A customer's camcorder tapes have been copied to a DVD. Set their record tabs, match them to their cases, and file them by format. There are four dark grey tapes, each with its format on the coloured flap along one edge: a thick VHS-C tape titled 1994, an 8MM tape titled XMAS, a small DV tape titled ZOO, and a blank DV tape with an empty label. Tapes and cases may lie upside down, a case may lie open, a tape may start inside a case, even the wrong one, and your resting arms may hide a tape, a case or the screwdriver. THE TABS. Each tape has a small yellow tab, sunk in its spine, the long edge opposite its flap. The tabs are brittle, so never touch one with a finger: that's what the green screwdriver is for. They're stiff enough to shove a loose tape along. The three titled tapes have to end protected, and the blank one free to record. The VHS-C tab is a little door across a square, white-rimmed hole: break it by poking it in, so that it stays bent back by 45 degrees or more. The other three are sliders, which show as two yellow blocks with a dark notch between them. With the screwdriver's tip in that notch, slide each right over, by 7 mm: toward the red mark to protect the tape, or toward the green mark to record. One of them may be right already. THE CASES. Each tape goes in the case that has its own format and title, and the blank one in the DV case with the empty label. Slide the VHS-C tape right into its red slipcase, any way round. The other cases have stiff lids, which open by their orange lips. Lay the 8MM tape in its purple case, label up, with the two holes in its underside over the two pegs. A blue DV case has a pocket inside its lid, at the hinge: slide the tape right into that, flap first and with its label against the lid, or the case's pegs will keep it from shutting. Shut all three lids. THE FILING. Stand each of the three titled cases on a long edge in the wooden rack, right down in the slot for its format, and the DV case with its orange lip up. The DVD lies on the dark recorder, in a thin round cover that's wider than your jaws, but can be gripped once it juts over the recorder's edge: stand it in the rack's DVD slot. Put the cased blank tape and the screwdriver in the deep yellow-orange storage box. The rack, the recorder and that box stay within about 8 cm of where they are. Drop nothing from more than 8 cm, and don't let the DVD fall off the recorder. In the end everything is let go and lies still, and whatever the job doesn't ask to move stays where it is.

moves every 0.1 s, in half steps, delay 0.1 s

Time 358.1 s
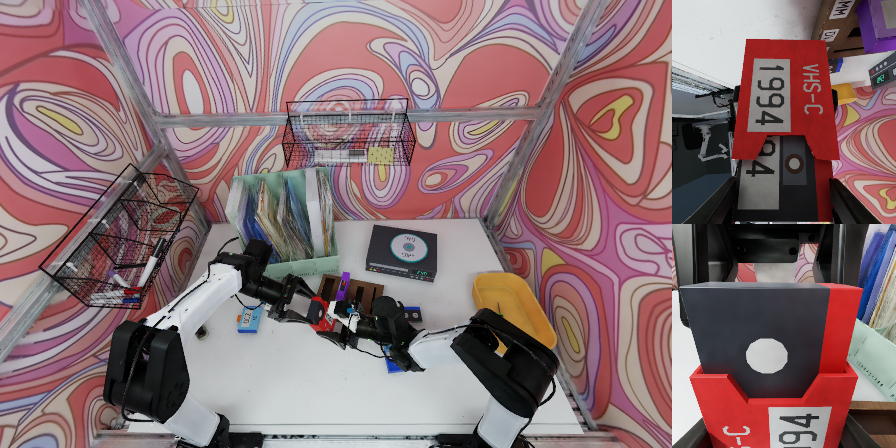C546 R486683337407523530528487595066 L483666336584552484527486595058

R500502498 L502496502
R500504498 L502496502
L502496502
L500496502
L500496502
L502502502
L502508502
L502512502
L500518502
L498522504
L497524506
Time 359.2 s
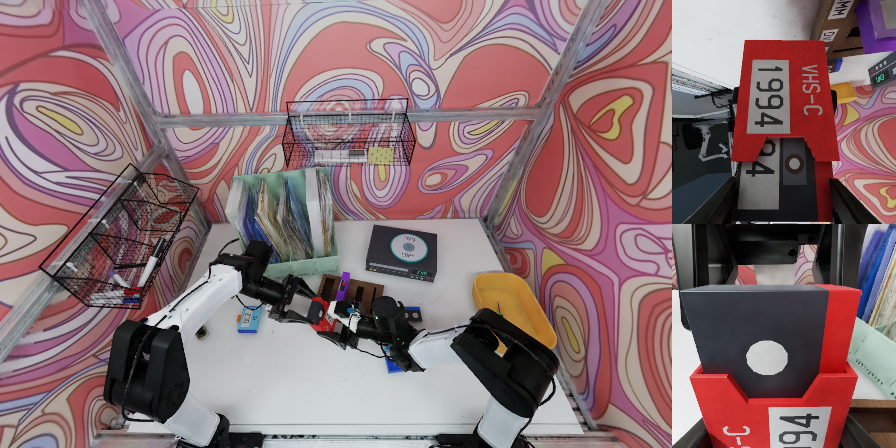C546 R486683338408523530528487595066 L483668337584551484527486595058

R498498498 L496520504
R498496498 L494514505
R498494498 L494510503
R498494498 L494510503
